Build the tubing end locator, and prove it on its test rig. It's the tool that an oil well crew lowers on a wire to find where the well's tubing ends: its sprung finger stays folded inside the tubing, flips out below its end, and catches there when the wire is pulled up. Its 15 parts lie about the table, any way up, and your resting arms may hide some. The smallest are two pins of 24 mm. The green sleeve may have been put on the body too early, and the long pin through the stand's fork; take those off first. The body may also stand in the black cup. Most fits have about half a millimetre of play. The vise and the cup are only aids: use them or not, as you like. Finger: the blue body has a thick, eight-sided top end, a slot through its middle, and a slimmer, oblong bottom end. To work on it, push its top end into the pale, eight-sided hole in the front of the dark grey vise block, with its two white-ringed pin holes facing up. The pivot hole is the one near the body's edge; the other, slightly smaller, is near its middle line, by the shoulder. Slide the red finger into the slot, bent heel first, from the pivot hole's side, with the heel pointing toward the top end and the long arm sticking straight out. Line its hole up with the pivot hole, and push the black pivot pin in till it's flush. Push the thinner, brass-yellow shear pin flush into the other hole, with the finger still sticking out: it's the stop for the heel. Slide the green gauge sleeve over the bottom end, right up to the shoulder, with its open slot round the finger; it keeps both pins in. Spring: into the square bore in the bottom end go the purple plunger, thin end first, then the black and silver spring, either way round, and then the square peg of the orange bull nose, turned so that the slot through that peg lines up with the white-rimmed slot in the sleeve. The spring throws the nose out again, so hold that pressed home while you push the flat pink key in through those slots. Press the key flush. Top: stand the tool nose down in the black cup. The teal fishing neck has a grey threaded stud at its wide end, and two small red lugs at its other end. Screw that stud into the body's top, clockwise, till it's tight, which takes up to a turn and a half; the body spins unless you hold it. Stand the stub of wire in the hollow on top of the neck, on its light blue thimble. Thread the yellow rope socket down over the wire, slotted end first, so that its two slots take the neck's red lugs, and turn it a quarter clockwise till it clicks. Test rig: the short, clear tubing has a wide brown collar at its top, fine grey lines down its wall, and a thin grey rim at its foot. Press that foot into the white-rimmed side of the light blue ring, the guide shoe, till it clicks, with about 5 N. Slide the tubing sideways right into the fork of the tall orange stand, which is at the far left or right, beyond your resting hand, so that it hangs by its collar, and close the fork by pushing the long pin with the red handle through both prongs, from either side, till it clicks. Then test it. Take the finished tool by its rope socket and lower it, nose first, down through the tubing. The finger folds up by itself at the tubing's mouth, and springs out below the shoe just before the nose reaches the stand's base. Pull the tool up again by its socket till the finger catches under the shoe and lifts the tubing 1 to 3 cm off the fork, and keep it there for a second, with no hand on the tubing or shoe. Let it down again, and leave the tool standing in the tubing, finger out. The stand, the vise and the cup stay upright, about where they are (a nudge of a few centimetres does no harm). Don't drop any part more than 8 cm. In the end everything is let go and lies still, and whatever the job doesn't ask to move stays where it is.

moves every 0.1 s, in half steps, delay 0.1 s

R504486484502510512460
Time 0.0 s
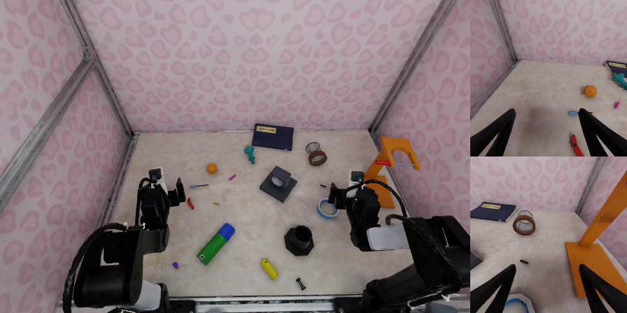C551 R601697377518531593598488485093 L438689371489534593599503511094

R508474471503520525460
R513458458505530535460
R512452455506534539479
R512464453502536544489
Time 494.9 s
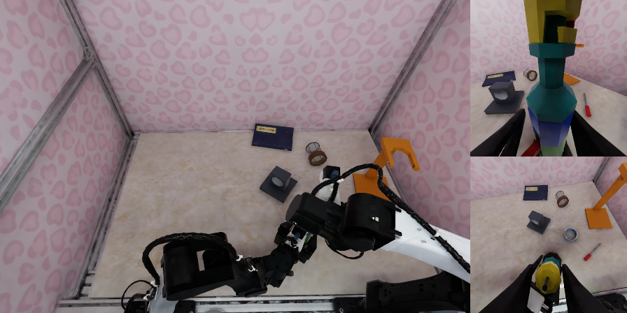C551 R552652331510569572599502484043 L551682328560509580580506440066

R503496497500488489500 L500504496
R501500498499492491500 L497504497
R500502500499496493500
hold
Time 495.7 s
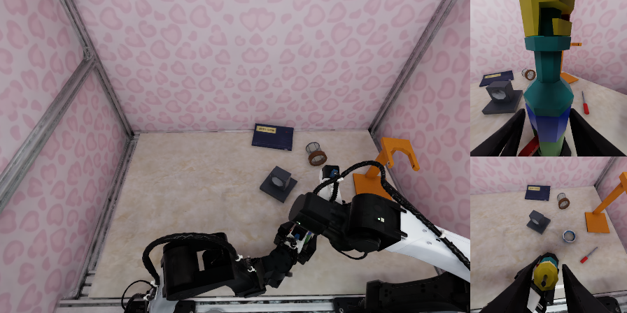C551 R553651331509569572599498489043 L551683328562509578578506438066

hold
hold
hold
hold
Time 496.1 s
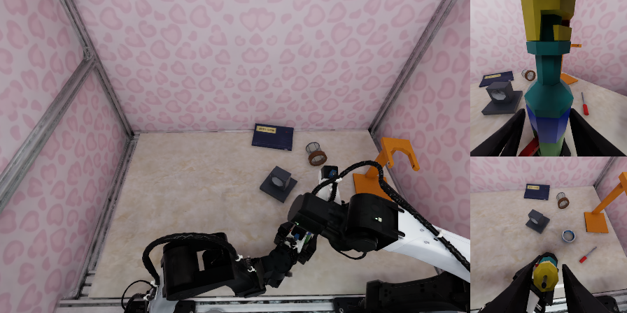C551 R553652331510569572599496489043 L551682328562509578578505438066

hold
R497486490500498500500 L488502487
R493476480 L475502471
R494458463507498505500 L466498460
R499448450514500512500 L464482455
R512440460520504521500 L462464456502496490500
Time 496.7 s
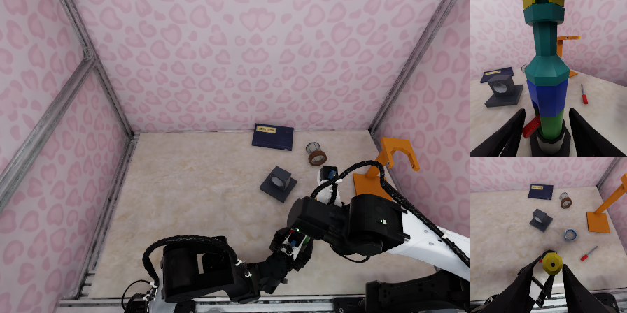C551 R550648326506569572600498493043 L547687323563513577577509436066

R524432479525510528500 L460460460502494490500
R543426515514514523500 L470466477502494490500
R555422540505514515500 L481472492501494492500
R548440541501510507500 L490478503500494494500
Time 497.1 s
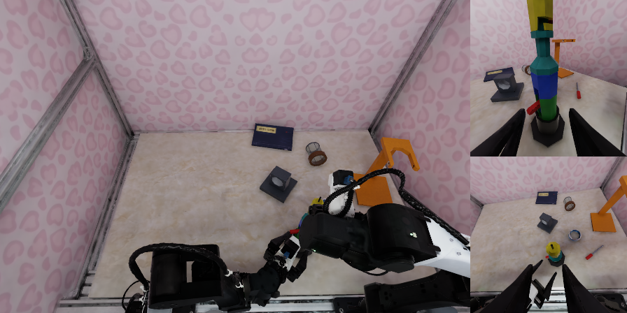C551 R551638323499565576599511491043 L543685317563511577576508436066

R532474550496500500500 L492480503500494494500
R515502558492490499500 L495480502500496494500
R506508580492490503500 L495480502500496494500
R492506562495486507500 L496482500
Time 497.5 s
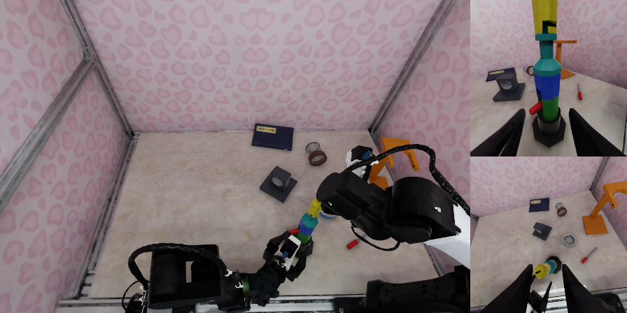C551 R558633331504566575598512483043 L542684317562511577577507437066

R481508562499480508500 L498488499
R478512569503478510500 L499496497
R488518584504482510500
R485508569508482512500
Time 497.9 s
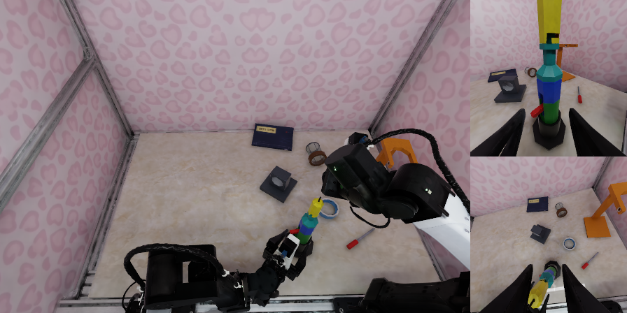C551 R561636342504570572598512483043 L542682317561509578578505438066

R482504570513480512500
R486506576516480513500
R494512588517482511500
R491504574517484511500
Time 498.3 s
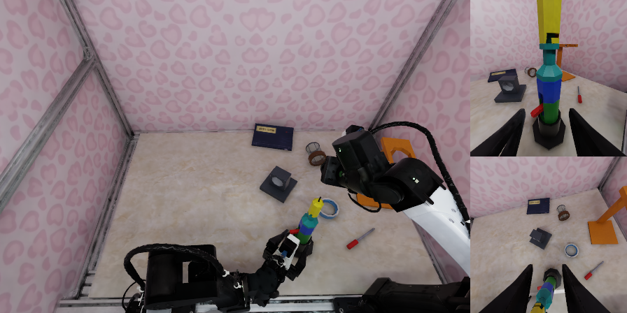C551 R564642354500570571598514486043 L542682317561509578578505438066

R491500574521482511540
R496506580524482510540
R505516588525484508525
R500504575525486508505
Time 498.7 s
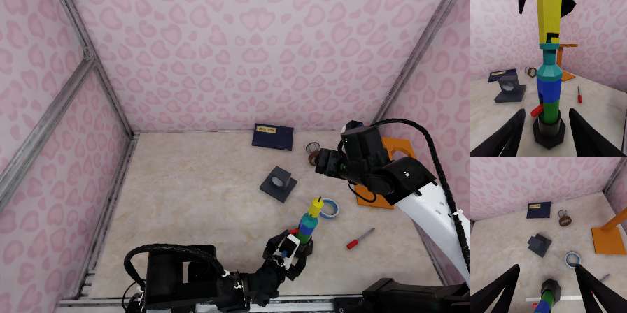C551 R568647364497568574598517489083 L542682317561509578578505438066

R499502577528484505500
R506504580531484504500
R515512586533484503500
R511506574529486503500
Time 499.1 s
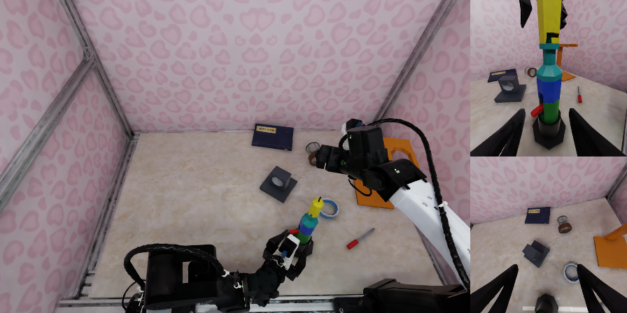C551 R573652373495563577598517492087 L542682317561509578578505438066

R510502571534484501500
R516500573539484501500
R508494559534486501500
R514500562536488497500
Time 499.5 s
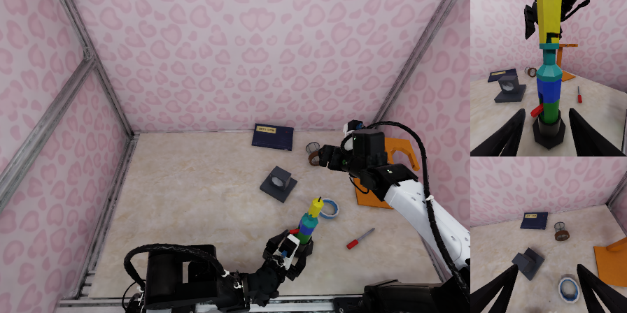C551 R578660382494558581598517495087 L542682317561509578578505438066

R516500562539486494500
R511496552534488496500
R515496547535490495500
R510488545536490495500
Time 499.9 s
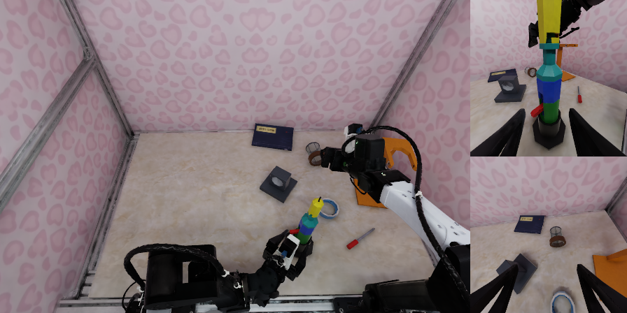C551 R582666387494554584599514498087 L542682317561509578578505438066

R504482534532490496500
R504488534530490495500
R507486531530492495500
R510490530530492495500
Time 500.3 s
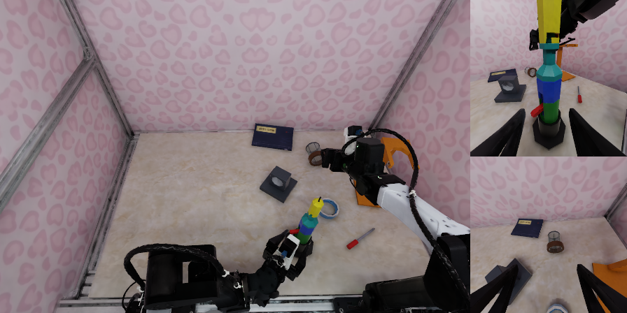C551 R585669392494547588599511501087 L542682317561509578578505438066

R504486523525492497500
R500482522525492497500
R499478519525492497500
R500484517523492496500
